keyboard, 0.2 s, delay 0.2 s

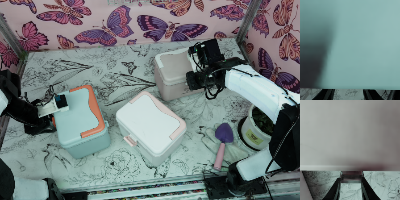R 166 636 513, -17 84 52, 95 0 31, 31. L -341 655 336, 30 95 12, 41 -1 -91, 43. Camera 782, 0 83 56, 100 0 0

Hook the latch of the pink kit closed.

R> d2 f3 s5 i1 x1 L> f1 s2 k1 e1 x13
